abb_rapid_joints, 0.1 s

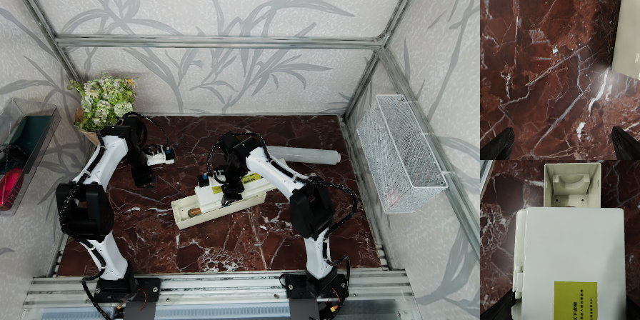R joints 37 115 100 -66 -28 -69, 285 9 131, -18 44 -88, 95 32 -3, 85. L joints -2 106 92 -71 10 68, 359 259 129, 4 -16 -99, -95 -32 2, 94. Camera -136 -26 991, 54 -3 -84, -2 -100 3
T_ROB_R: MoveAbsJ [36.7,115.0,99.9,-65.9,-27.5,-68.7], vmax, fine, tool0;
T_ROB_R: g_MoveTo 84.8;
T_ROB_L: MoveAbsJ [-2.2,106.3,91.7,-71.2,9.6,68.2], vmax, fine, tool0;
T_ROB_L: g_MoveTo 94.0;

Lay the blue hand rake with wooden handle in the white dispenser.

T_ROB_R: MoveAbsJ [39.8,117.1,101.5,-61.5,-25.9,-64.0], vmax, fine, tool0;
T_ROB_R: g_MoveTo 44.6;
T_ROB_L: g_MoveTo 95.0;
